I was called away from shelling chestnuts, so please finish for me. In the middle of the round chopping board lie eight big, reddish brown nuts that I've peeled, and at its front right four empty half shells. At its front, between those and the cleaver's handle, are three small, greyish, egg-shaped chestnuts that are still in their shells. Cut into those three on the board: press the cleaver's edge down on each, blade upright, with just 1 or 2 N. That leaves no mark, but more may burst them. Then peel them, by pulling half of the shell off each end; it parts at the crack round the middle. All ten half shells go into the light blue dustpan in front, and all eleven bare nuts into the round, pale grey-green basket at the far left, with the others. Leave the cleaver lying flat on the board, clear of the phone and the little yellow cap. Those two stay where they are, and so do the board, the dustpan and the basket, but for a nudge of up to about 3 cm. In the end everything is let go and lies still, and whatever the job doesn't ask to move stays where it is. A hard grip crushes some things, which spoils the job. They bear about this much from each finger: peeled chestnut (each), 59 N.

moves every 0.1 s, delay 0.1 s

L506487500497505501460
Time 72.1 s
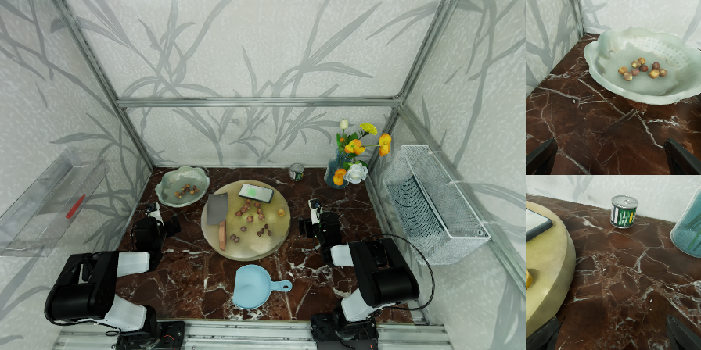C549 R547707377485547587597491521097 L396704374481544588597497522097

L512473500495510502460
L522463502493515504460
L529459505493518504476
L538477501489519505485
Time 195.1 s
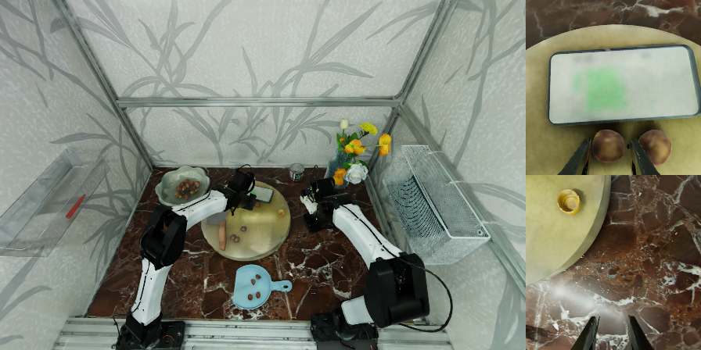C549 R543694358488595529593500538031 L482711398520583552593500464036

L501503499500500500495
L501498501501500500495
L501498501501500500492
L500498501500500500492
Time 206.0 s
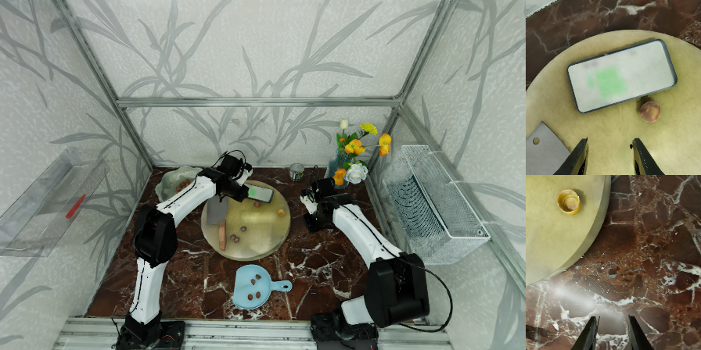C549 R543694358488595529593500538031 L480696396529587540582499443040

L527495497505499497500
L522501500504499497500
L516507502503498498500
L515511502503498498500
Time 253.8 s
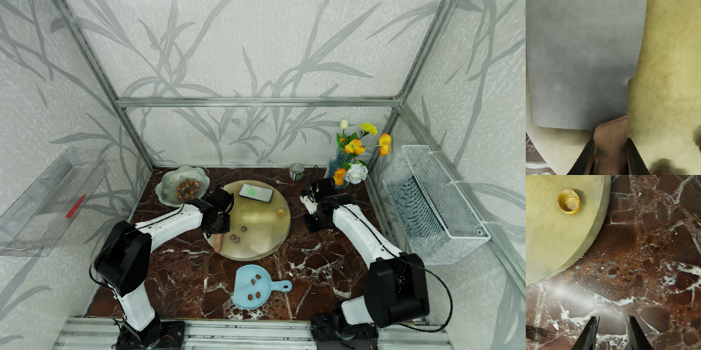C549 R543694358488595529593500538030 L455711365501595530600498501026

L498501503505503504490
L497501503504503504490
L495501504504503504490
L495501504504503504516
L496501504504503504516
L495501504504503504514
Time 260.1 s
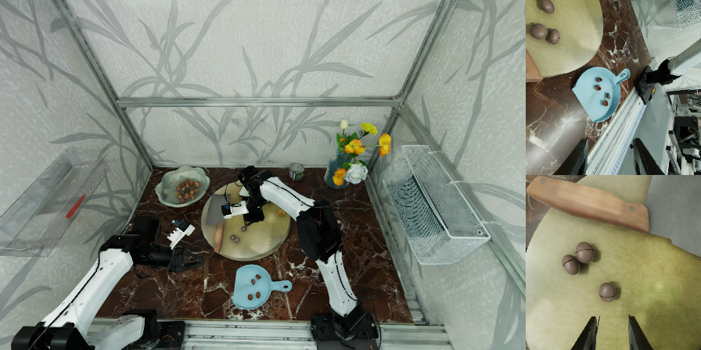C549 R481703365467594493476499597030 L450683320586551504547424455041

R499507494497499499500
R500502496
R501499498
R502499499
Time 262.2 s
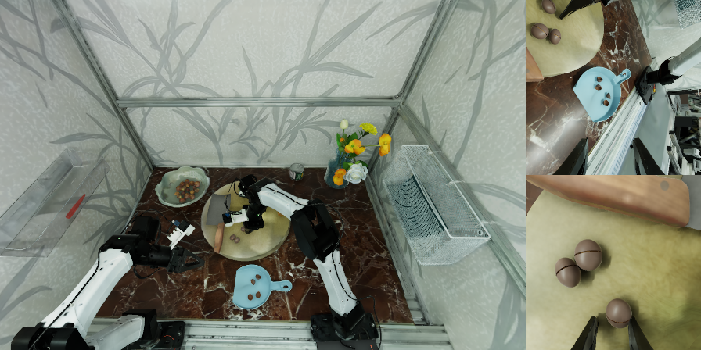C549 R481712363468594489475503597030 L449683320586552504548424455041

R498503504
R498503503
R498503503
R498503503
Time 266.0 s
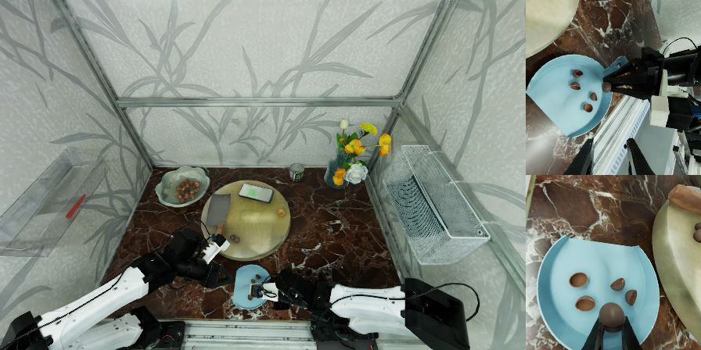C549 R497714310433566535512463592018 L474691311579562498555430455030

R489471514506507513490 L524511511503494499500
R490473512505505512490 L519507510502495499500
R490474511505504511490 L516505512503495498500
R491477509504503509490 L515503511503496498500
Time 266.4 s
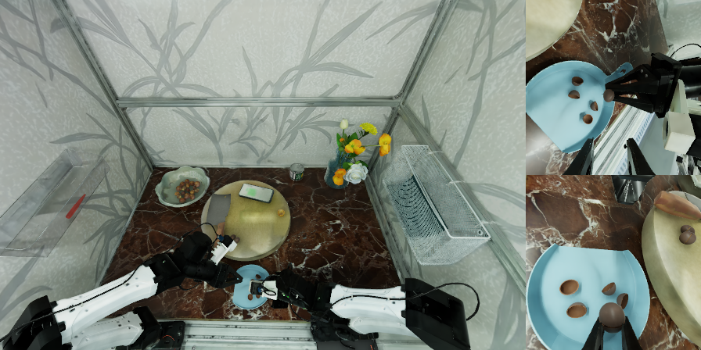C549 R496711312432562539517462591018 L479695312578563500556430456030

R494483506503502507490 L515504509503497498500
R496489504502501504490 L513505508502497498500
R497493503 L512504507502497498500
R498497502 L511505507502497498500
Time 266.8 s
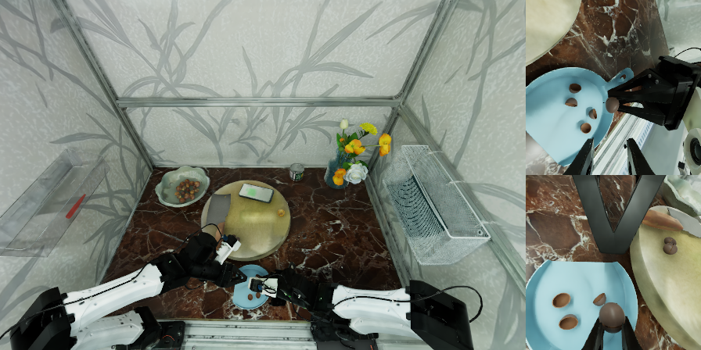C549 R495707313429556542521460589018 L482697313578563501557431456030

R498498501 L511505506502497498500
L510504506502497498500
L508502506502498499500
L506500506502498499500
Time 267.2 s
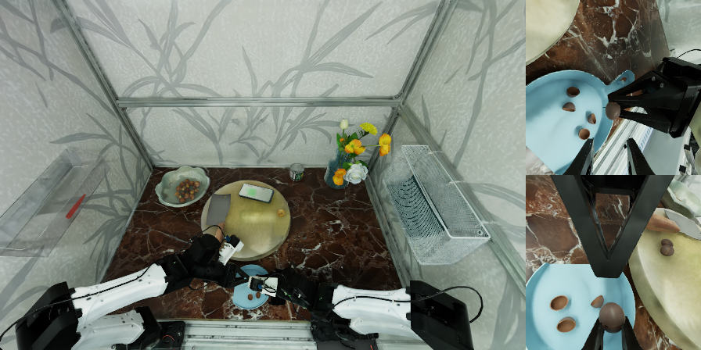C549 R494706314428555542522460589018 L484698313578563502557431456030

L504500506502498499500
R500502499 L504499506502498498500
L505499505502498498500
L504499505
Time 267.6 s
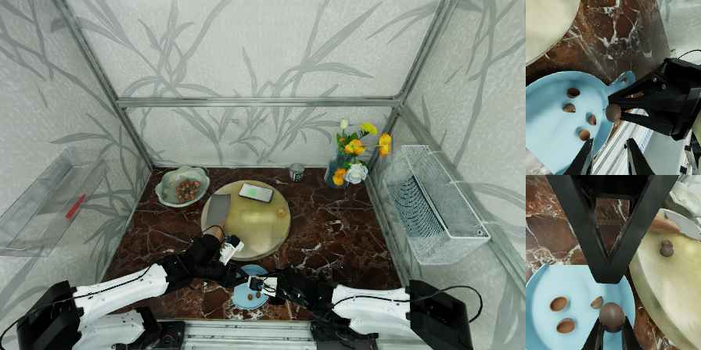C549 R494706314429556542522460589018 L485698313578563502557431456030

L503500504
L501501502
hold
hold
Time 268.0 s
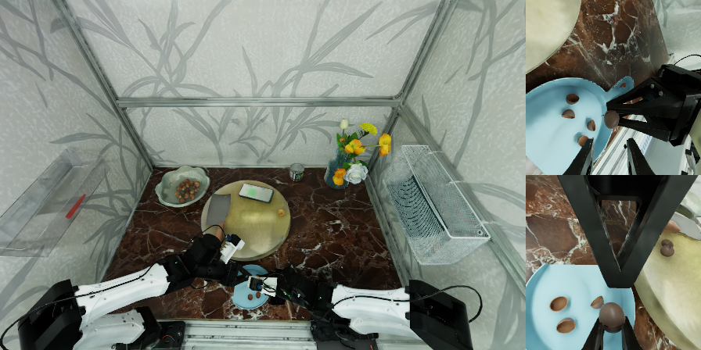C549 R494706314429556542522460589018 L485698314579561504556431455030

hold
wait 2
L505504499
L509508498
L508507499
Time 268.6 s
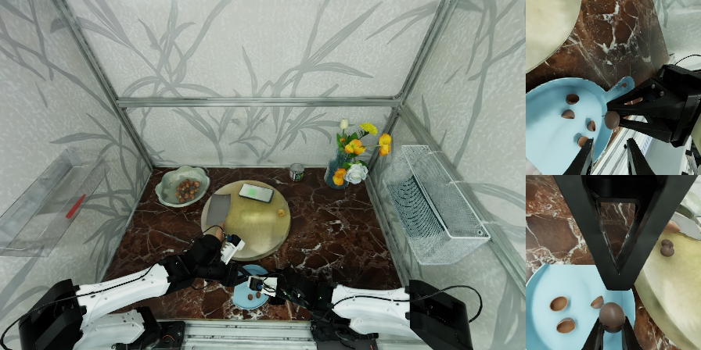C549 R494706314429556542522460589018 L486699314579562504557431455030

L509506500
L509503502
L510504502
L507503502
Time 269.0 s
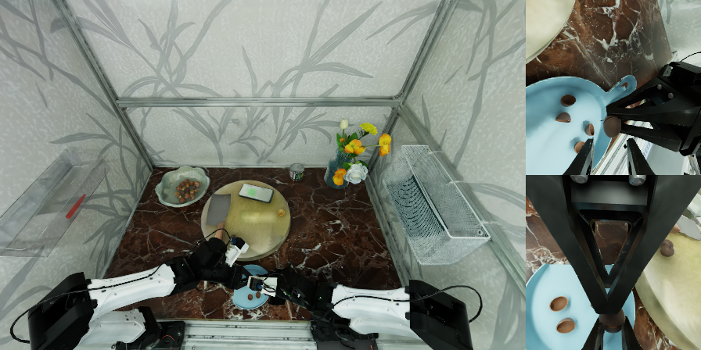C549 R494706314429556542522460589018 L489702313578562503557431456030

L506502503
L507502503
L508503503
L508503502
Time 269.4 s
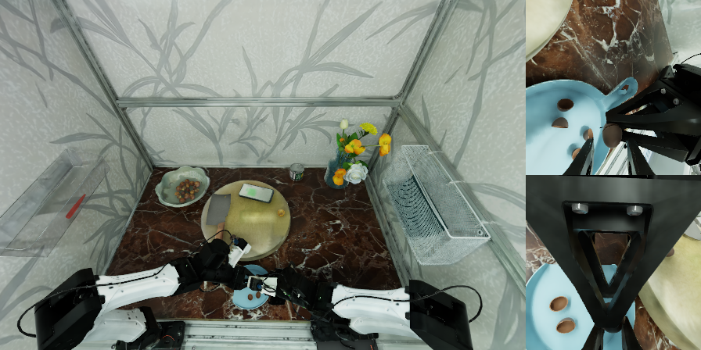C549 R494706314429556542522460589018 L491704313578562503557431456030

L506500503
L505497503
L503496503
L503496503
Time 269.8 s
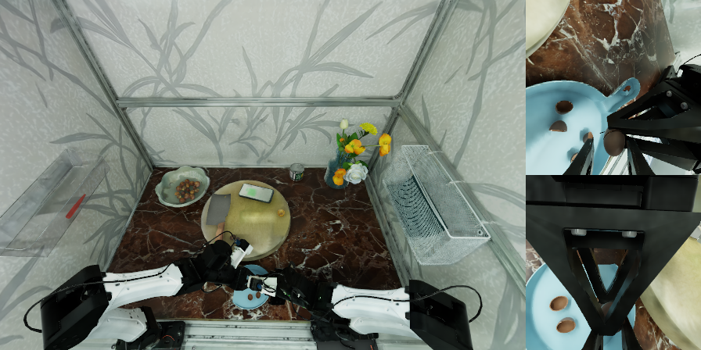C549 R494707314429556542522460589018 L492705313578562503557431456030

L503497502
L502497502
L502497502
L502497502
L502497502
L502497502
L502497502
L502497502
L501497501
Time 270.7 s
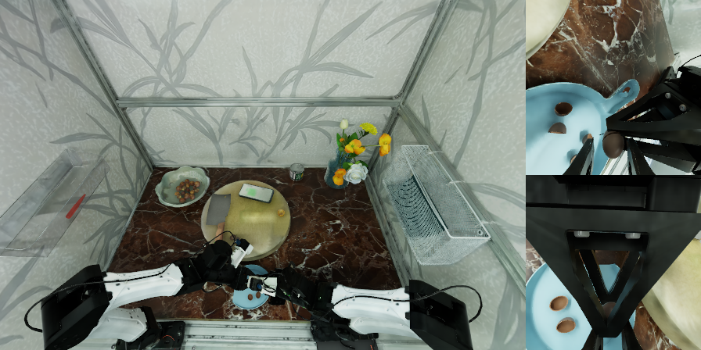C549 R494707314429556542522460589018 L492705314578562504557431456030

L501498501
hold
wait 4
L500500500500500500492
L500500500500500500492
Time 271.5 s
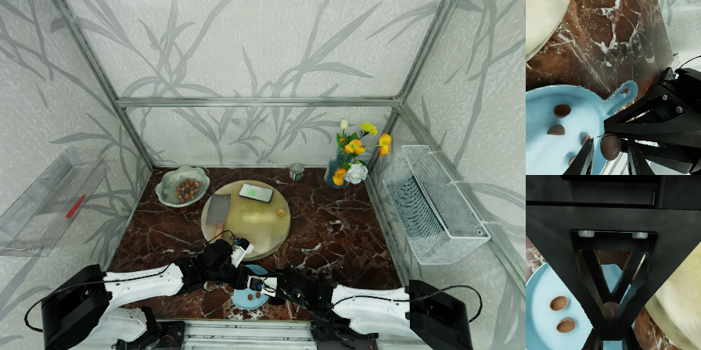C549 R494707314429556542522460589018 L493704314579562504557431456027

L500500500500500500483
L500500500500500500485
L500500500500500500488
L500499500500500500489
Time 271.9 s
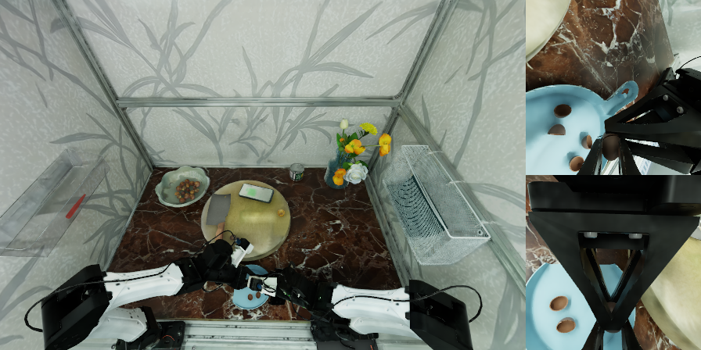C549 R494707314429556542522460589018 L492704314578562504557431456016

L500499500500500500493
L500499500500500500493
L495496499500500500493
L491493499
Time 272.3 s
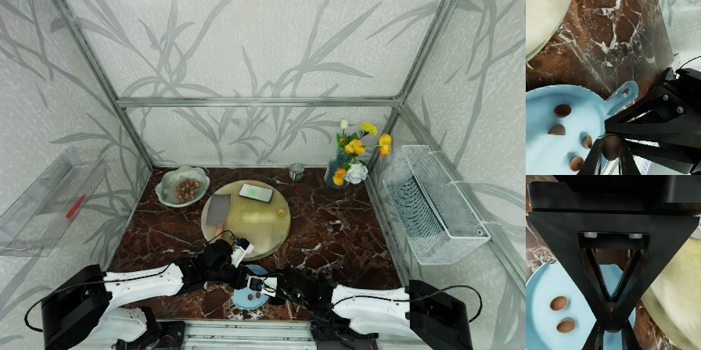C549 R494707314429556542522460589018 L492704314578562504557431456016

L486490498
L483487497
R504505500 L481488496
R507510499499501496490 L480490495
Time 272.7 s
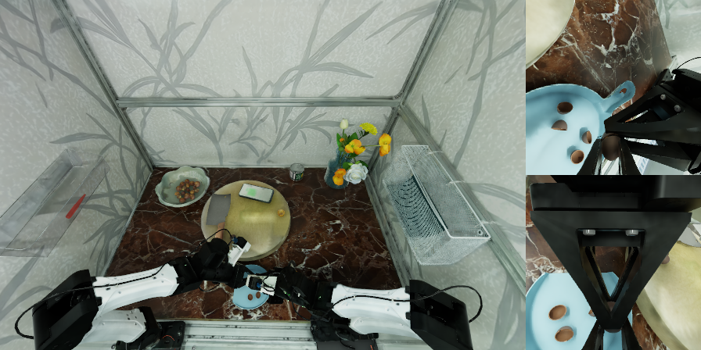C549 R492702314425551542523460589018 L490700314579561506557431455016

R510515498498501494490 L484496494498502501490
R512520498497502492490 L487501495498502502490
R514522499497503491490 L489505496498501503490
R514522500497503490490 L489505496498501503490
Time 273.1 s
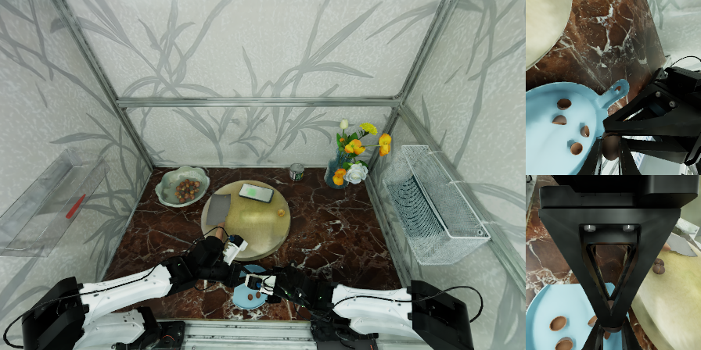C549 R490700313423548542523460589018 L488698314580560505555430454016

R514522500498503491490 L490505497498500503490
R514521501498503491490 L490505497498500503490
R514521501498503491490 L490505498498499503490
R514522501498503491490 L490505498498499503490
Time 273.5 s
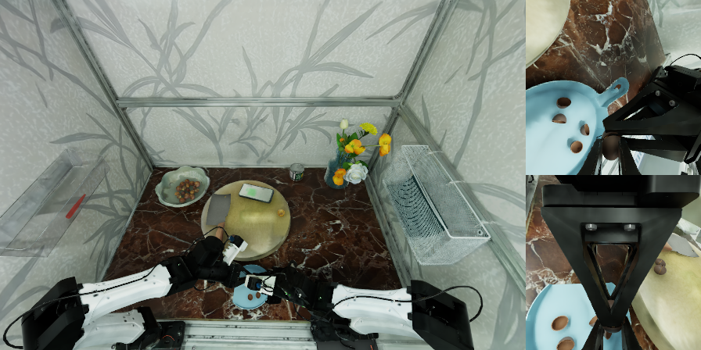C549 R490700313422548541523460589018 L488698313580560504554430454016

R514522501498503491490 L491505498498499503490
R514522501498504491490 L491505498498499503490
R514522501498504491490 L491505498498499503490
R514521502498504491490 L491505498498499503490
R514521502498504491490 L491505499499499503490
R515521503498504491490 L491505500499499503490
R515522503498504490490 L492506499499499503490
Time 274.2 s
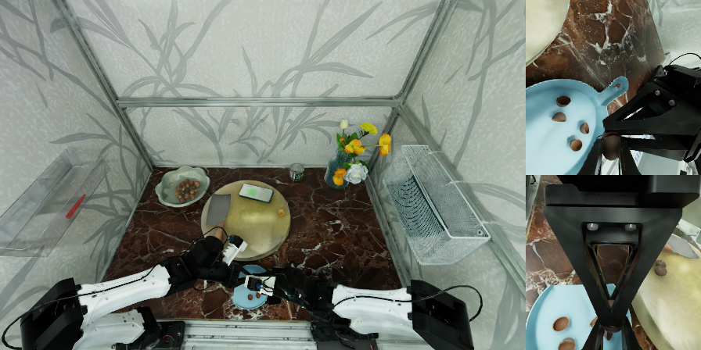C549 R490700313422547541522460589018 L488697313580560503554430454015

R515522503498504490490 L492506499498499503490
R515523503497504490490 L492506500499499503490
R515522502497504490490 L487502499498499503490
R515522502498504490490 L482499499499499503490
R516523503498504490490 L483500499499498503490
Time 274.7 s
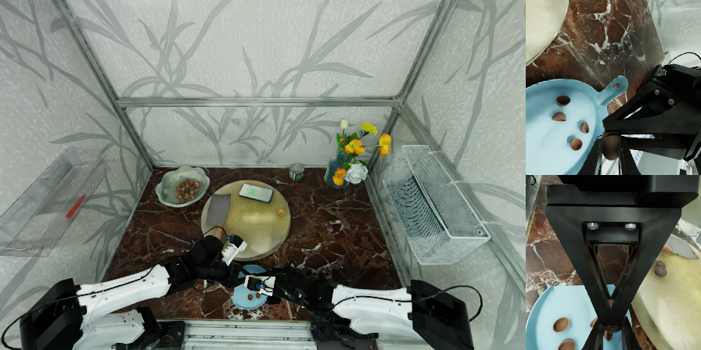C549 R489699313421546541522460589018 L487696313581559503553429453015

R518527503497505489490 L486504499498498504490
R521532502496505487490 L489509499497498505490
R522534502496505486490 L490510499497498505490
R522534503496505486490 L490510499497498505490
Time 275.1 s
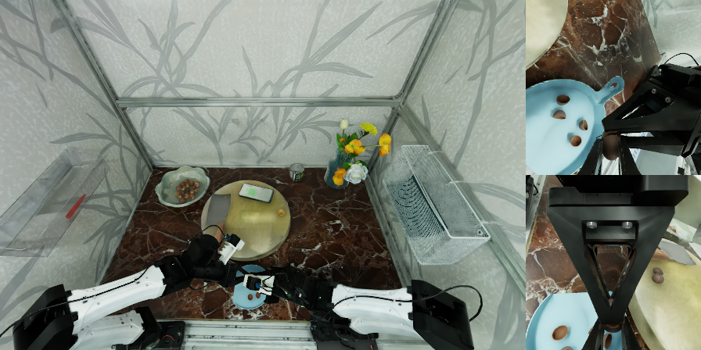C549 R488697313420544540523460589018 L486695313581558503552429453015

R522533503496505486490 L490510499498498505490
R522533503497506486490 L490510500498498505490
R522533503497506486490 L490510500498498505490
R522533504497506486490 L490510500498498505490
R522533504497506486490 L490510500498498505490
R522533504497506486490 L490510500497497505490
R522533503497506486490 L490510500497497505490
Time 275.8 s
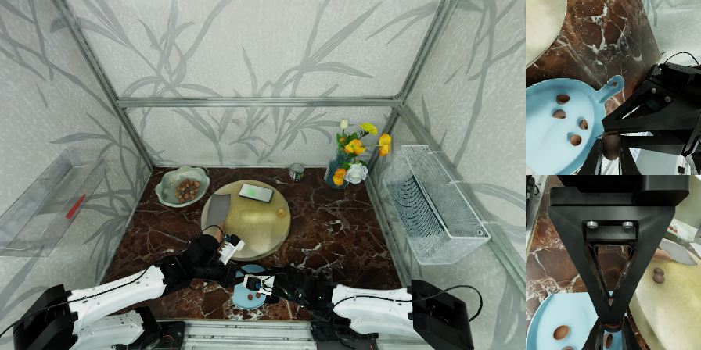C549 R488697313420544540522460589018 L486695313581558503552429452015

R522533503497506486490 L490510500497497505490
R522533504497506486490 L485506500497497505490
R522533504497506486490 L480503499497497505490
R522533504497506486490 L481503500498497505490
R524536503496506485490 L484505499498498505490
R526541503496507483490 L486510500497498506490
R527542504496507483490 L487511500497497506490
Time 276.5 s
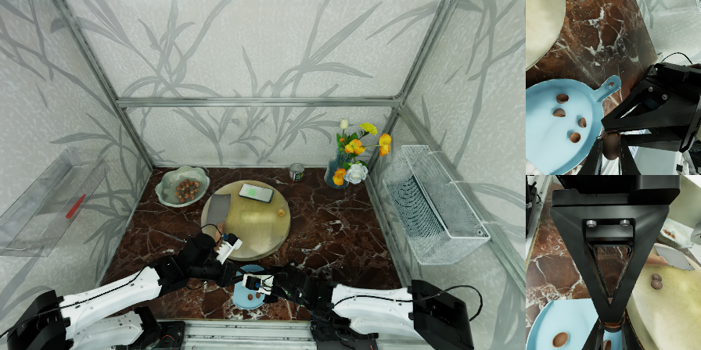C549 R487695312418541539523460589018 L485692312582557503551429452015

R527542504496507483490 L488511500497497506490
R527542505496507483490 L488511501497496506490
R527542505496507483490 L488511501497496506490
R527542505496507483490 L488511501497496506490
R527542504496507483490 L488511501497496506490
R527542505496507483490 L488511501497496506490
R527542505496507483490 L488511501497496506490
R527542505496507483490 L488510501497496506490
R527542504496507483490 L488511501497496506490
R527542505496507483490 L483507501497496506490
R527542505496507483490 L478503500497496506490
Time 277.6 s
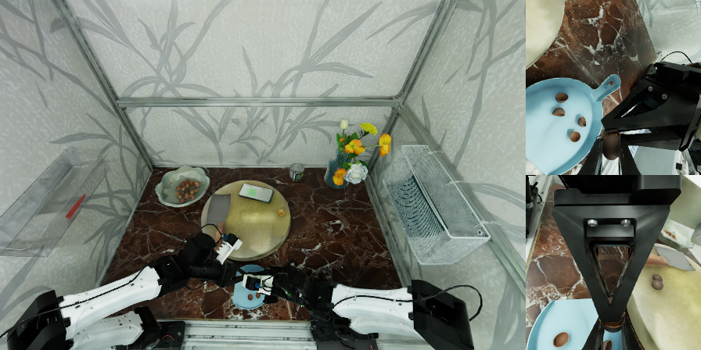C549 R487695312418541539522460589018 L484692312582556502550428451015

R527542505496508483490 L479504500497496506490
R520530503497505488493 L486505499498498505490
R495491502501500503495 L496506497499501503490
R483474503503498511500 L499505498
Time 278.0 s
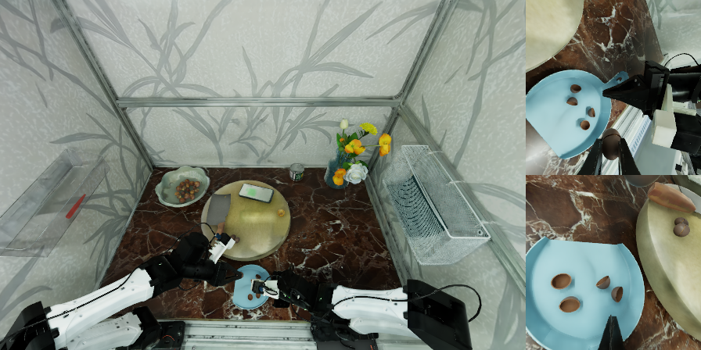C549 R499713313435564542519460590000 L479693312579561504556430456015

R481473502503498512500 L501503500
R481474502503498511500 L501502500
R483477502502498510500 L501502501
R487482501502498508500 L501502501
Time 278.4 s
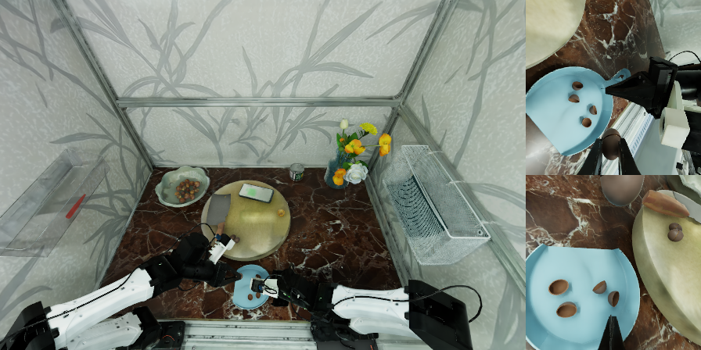C549 R496709314432560543521460589000 L478693312579561504556430456015

R493490500501499506500 L501501500
R496495498500499503500 L501500501
R499499499
R501502499
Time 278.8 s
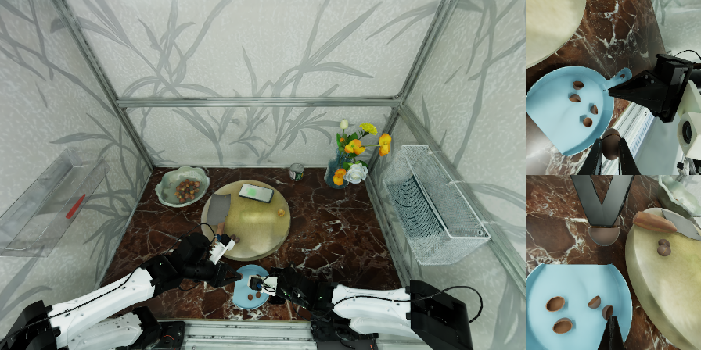C549 R495706314429555544523459588000 L478694312579562503557430456015

R501502499
R501502499
R501502500
R501502500
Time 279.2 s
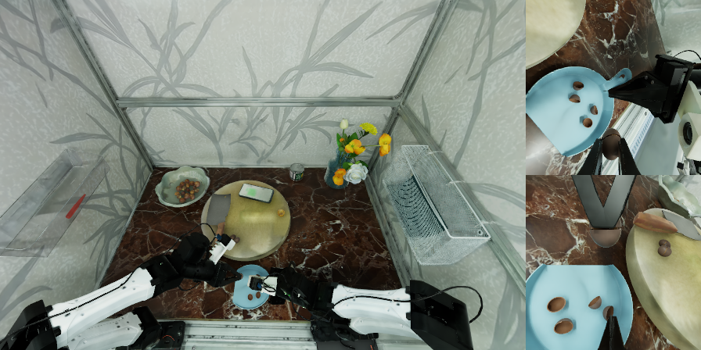C549 R494706314429555543523460589000 L478693312579561504556430455015

R501502500
R501502500
R501502500
R501502499
R501502499500500499528 L506504501
R501502500500500499528 L511507502
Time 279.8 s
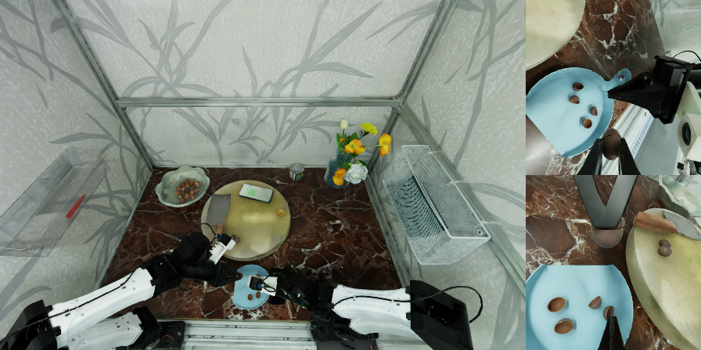C549 R494706314429555543523460589004 L479693313579561504556430455015

R501502500500500499520 L513509502
R501502500 L510505501
R501502500 L509503501
R501502500 L508503501
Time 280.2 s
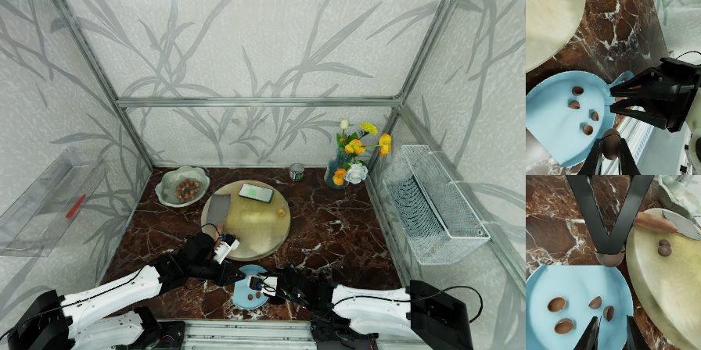C549 R494706314429555543523460589027 L481696314579562504557431455015

R501502500 L509505500
R501502500 L509506500
R501502500 L509505500
L508504500
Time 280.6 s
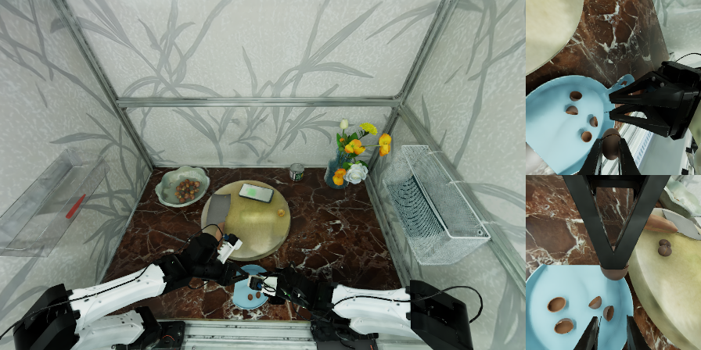C549 R494706314429555543523460589027 L484697314579562504556431455015

L506502499
L504500499
L502500499
L502501498
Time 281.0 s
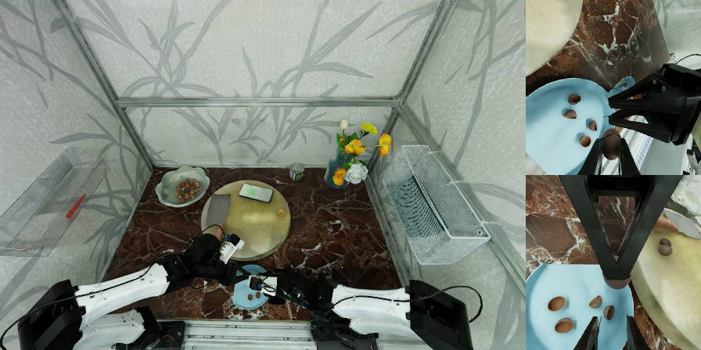C549 R495706314429556543523460589027 L485698315579561504556431455015

L501501498
L501501498
L501501498
L500501498
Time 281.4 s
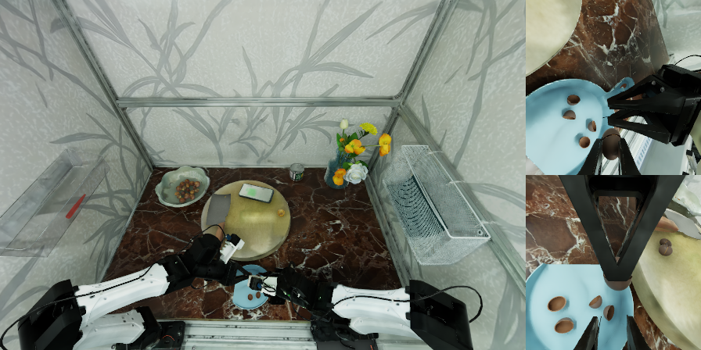C549 R495706314429556543523460589027 L485698315579561504556431455015

hold
hold
hold
L505505499
